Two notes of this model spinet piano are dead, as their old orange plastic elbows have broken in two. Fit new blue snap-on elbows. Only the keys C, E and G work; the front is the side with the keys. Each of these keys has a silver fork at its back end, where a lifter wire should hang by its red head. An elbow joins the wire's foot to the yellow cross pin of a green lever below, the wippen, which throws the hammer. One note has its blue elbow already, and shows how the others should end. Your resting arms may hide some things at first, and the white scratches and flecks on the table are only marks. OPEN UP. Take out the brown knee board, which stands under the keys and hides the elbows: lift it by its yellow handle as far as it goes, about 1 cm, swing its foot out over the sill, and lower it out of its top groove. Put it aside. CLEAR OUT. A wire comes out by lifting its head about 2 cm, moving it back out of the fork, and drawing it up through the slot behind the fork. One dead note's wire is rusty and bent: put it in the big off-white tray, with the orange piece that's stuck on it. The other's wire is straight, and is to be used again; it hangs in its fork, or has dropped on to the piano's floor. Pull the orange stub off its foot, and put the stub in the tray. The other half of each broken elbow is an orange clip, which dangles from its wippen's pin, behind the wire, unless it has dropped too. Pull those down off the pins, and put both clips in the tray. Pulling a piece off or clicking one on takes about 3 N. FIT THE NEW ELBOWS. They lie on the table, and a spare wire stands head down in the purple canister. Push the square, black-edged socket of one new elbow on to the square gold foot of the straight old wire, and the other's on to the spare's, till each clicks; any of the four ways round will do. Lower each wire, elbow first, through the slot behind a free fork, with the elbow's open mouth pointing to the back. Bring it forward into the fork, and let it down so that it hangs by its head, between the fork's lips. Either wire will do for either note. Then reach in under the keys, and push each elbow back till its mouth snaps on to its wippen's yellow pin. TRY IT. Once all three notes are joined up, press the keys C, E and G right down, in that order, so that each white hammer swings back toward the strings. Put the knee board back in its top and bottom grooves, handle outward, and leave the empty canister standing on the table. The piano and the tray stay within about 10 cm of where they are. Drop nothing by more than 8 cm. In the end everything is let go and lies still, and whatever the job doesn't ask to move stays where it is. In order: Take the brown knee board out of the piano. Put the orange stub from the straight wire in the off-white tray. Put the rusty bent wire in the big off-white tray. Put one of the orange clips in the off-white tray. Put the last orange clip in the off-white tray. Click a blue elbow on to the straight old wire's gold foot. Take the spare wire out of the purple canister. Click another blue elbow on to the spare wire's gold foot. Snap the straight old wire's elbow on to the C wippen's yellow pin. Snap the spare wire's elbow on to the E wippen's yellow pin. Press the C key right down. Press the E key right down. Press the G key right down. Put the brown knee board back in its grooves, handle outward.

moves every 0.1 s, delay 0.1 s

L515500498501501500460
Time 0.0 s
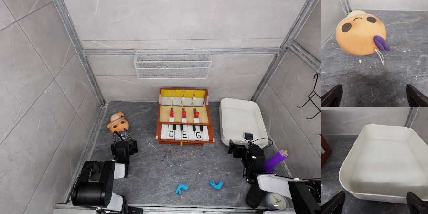C548 R605698359513538592599495488094 L442709369480547586598508518095

L530499495503503500460
L539498493504503499460
L537496493506501499479
L534493495507499498489
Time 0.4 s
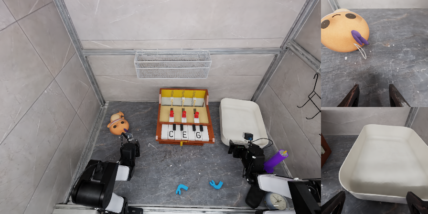C548 R605698359513538592599495488094 L453710367486547587599509511041

L532493496507498498500
L533494495507498498500
L533495495507498499500
L533494496507497498500
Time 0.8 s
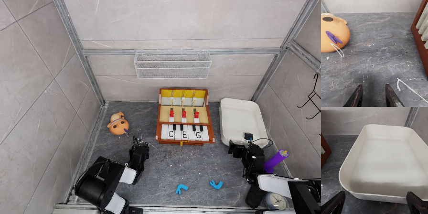C548 R605698359513538592599495488094 L467710365492543590600508506035

L533492497507497498500
L535489499508497497500
L535487501509497497500
L536489500508497497500
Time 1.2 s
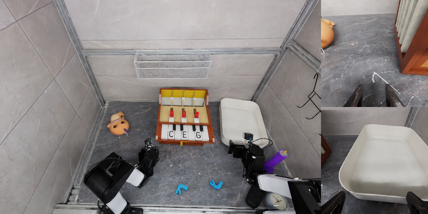C548 R605698359513538592599495488094 L480710362496540592600508501035

L536490499508498497500
L536490499508498497500
L536491498508498497500
L538491498507498497500
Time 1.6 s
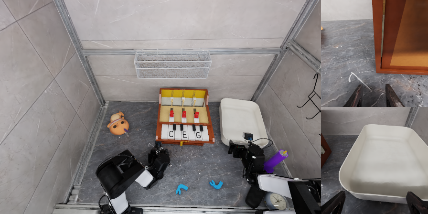C548 R605698359513538592599495488094 L494709360500535594600507498035

L537491498507498497500
L538492497507499497500
L536495496506499498500
L534496496506499498500
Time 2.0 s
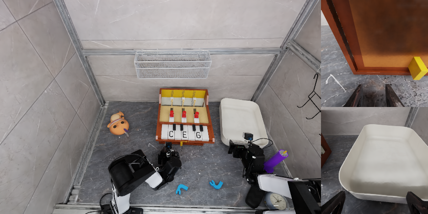C548 R605698359513538592599495488094 L508708358504529596600505494035

L523495499505498498500
L519494500504498498500
L516495500504498499500
L519496499504498499500
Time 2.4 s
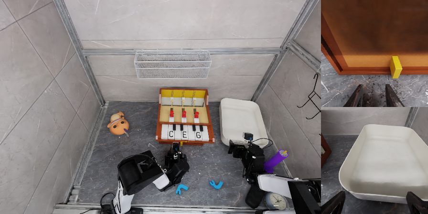C548 R605698359513538592599495488094 L517707357506526596600505493035

L517498498503499500500
L513498499503498500500
L510497500
L510498500
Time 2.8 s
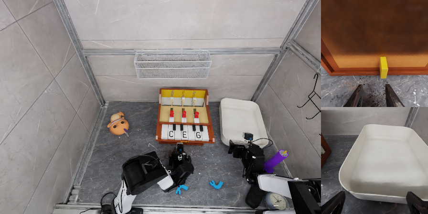C548 R605698359513538592599495488094 L522707356507523597600504492035

L510498500502499500500
L509500499
L508501499
L506500500
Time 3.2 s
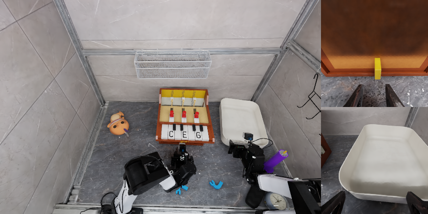C548 R605698359513538592599495488094 L525706356508522597600504492035

L504500501
hold
hold
hold
hold
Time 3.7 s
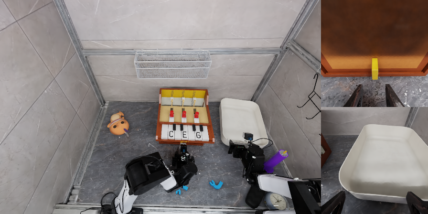C548 R605698359513538592599495488094 L526706356508522597600503491035

hold
hold
hold
hold
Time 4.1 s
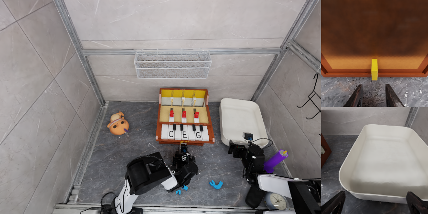C548 R605698359513538592599495488094 L526706356506521598600504493035

hold
hold
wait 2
L501502511
L502504520501501499500
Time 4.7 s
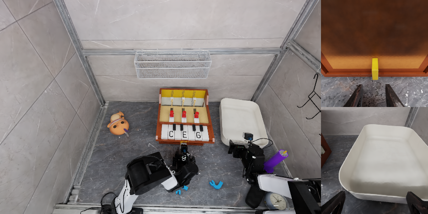C548 R605698359513538592599495488094 L526707356506521598600505493035

L503505525
L502502520
L505499517501503498500
L507497514502503497500
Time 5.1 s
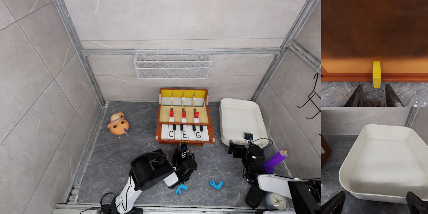C548 R605698359513538592599495488094 L526709362504522598600506494035

L506498515502503498500
L503499514
L503498513501502498500
L504497512501502498500
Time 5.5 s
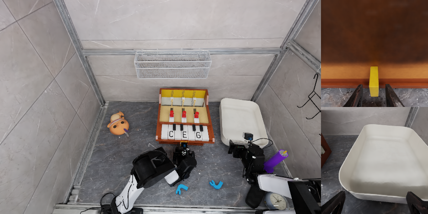C548 R605698359513538592599495488094 L527710365505521598600506494035

L504498512501502498500
L503499512501502498500
L502499509501502498500
L502498506501502498500
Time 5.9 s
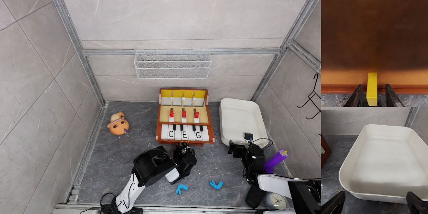C548 R605698359513538592599495488094 L527711368505521598600505494035

L502497504501503498500
L502496504501502498500
L502497504
L501497504
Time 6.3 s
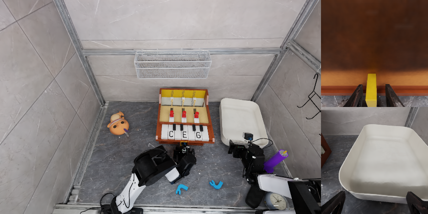C548 R605698359513538592599495488094 L528711368506521598600505493035

L501497503
L501498502
hold
hold
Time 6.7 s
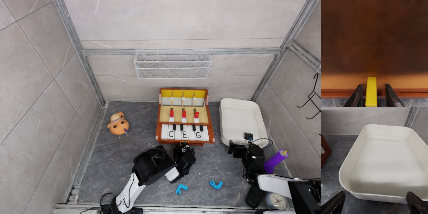C548 R605698359513538592599495488094 L528710369507520598600504492035

hold
hold
hold
L499500500500500500465
L499500500500500500465
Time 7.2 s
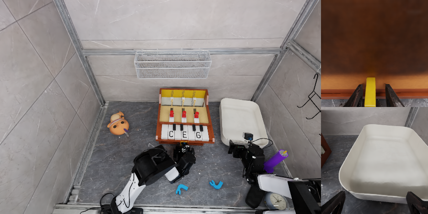C548 R605698359513538592599495488094 L528710369507520598600503492024

L500501500500500500487
L500501499500501501489
L500501499500500501489
L500501499500500501489
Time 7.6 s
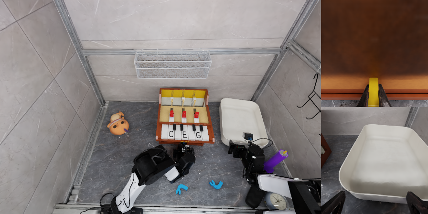C548 R605698359513538592599495488094 L528710370507520598600503492012

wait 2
L502485501503499495490
L504470504507498490490
L504464505508498488490
L504458506509498487490
L504460505508498488490
L504462504507498489490
L504466503506499491490
L503469503505499493490
L503469503505499493490
L502472502504499494490
L502476502503499495490
L502479501503500496490
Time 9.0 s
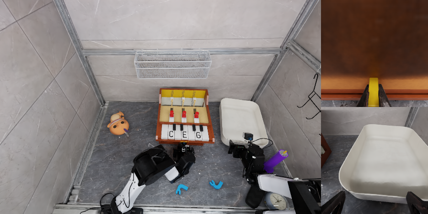C548 R605698359513538592599495488094 L528709370507520598600503492012

L501482501502500497490
L501482501502500497490
L501482500502500497490
L502482500502500497490
L502482500502500497490
L501482501502500497490
L501482501502500497490
L501483501502500497490
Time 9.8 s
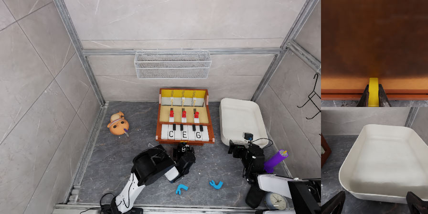C548 R605698359513538592599495488094 L528709370507520598600504493012

L502486501502500496490
L501489501502500497490
L501490501502499497490
L498498496497499500490
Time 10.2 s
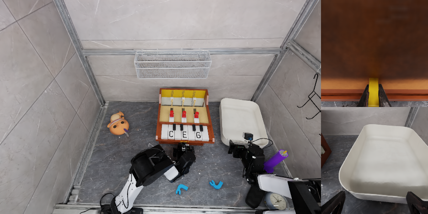C548 R605698359513538592599495488094 L528708370507520598600503492012

L496506492492499503490
L494511488489499504490
L493515484486499505490
L492520481485499505490
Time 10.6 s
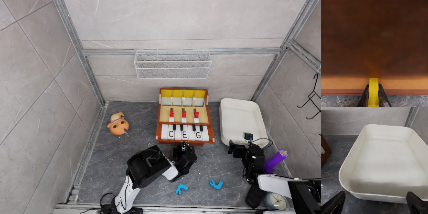C548 R605698359513538592599495488094 L527708367507527596600503492012

L492525479483499506490
L492526478482499505490
L492526477482499505490
L494521478482498503490
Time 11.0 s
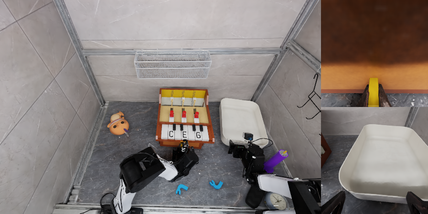C548 R605698359513538592599495488094 L526709362507539592599506490012

L496516480483497502490
L497511481485497501490
L496510480486497502490
L493509478487496502490
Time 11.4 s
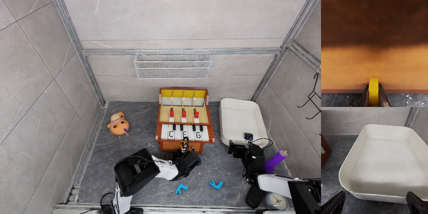C548 R605698359513538592599495488094 L526711356507551586599505489012

L492508477488495502490
L491506468488496503490
L491505460487497504490
L492505467490498505490
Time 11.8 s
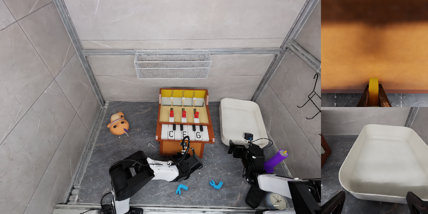C548 R605698359513538592599495488094 L525710349507560580599503489012

L486503471492500504490
L481503476493501504490
L478502476494502503490
L477505478495502504490
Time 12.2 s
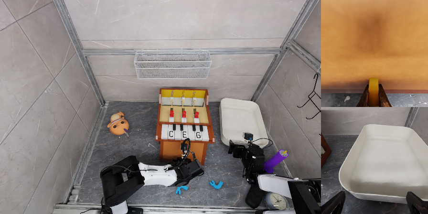C548 R605698359513538592599495488094 L525707340511565575599501484012

L481509479495502505490
L483512483495502506490
L484512486496501507490
L485512488496501506490
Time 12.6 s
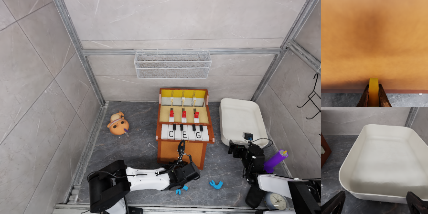C548 R605698359513538592599495488094 L522704335516567573598499480012

L486512490497500506490
L487512491497500506490
L487512490497500507490
L486511490497500507490
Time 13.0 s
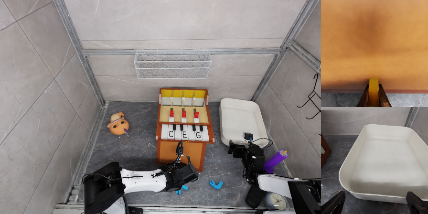C548 R605698359513538592599495488094 L520704332518568571597498477012

L487512492498500507490
L488513494498499507490
L489514496498498507490
L490514497498498507490
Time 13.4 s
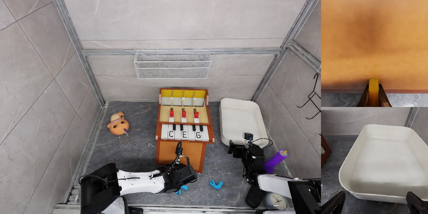C548 R605698359513538592599495488094 L520703331519568571597498476012

L490514497498498507490
L490514497498498507490
L491513498499498506490
L493511499499498505490
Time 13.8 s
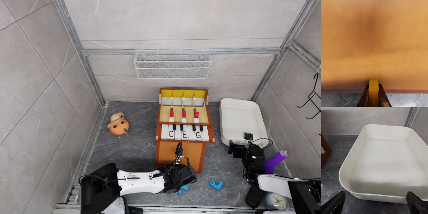C548 R605698359513538592599495488094 L519704330518569570597500476012

L494508500500498503490
L496503501
L498500501
L500498502
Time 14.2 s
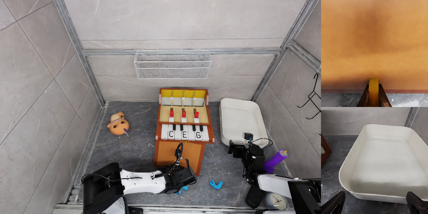C548 R605698359513538592599495488094 L517707329515571569597503476012

L500498502
L500499502
hold
hold
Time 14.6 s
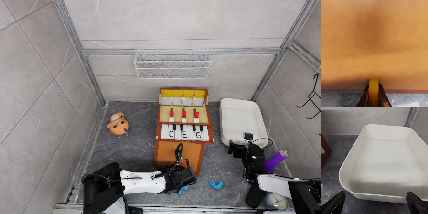C548 R605698359513538592599495488094 L517707330514570570597503477012

hold
L486503498494500502490
L472506495487499504490
L468507493485500505490
L464502484481501503490
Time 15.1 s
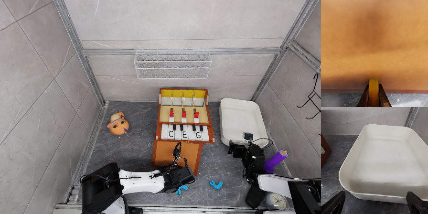C548 R605698359513538592599495488094 L513708330511573567598504479012

L465498474479503500490
L468498471479504499490
L467496467477505498490
L467497463476505498490
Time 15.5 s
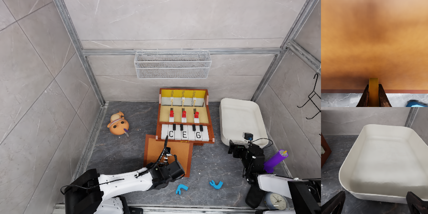C548 R605698359513538592599495488094 L502705326511582556598500481012

L468498463476505499490
L465499462473505499490
L463500462470505500490
L473501468475505500490
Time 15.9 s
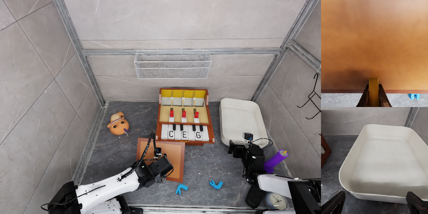C548 R605698359513538592599495488094 L491703320512591540598495482012

L477501472475505500490
L479500478473504499490
L478502488471501501490
L479504494471501503490
